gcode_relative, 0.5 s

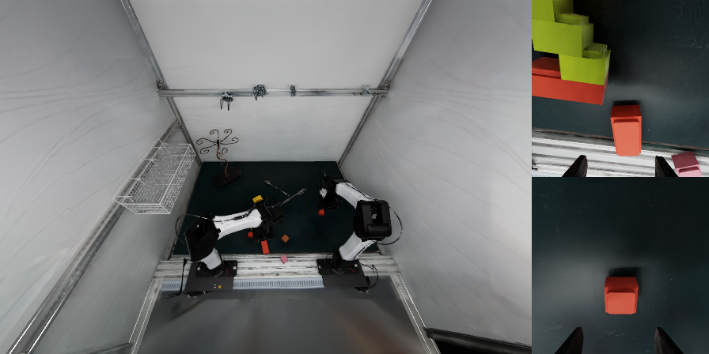R 296 -298 64, 0 1 -100, -4 -100 -1, 55. L 123 72 74, -10 0 -99, 13 -99 -1, 54. Camera -133 65 886, 64 -1 -77, -2 -100 0

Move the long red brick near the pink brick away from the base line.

T1 G91 G1 X0.0 Y0.0 Z0.0 A0.0 B0.0 C0.0 S55.7
T2 G91 G1 X-13.7 Y-6.8 Z-7.4 A0.4 B-2.0 C1.8 S54.0
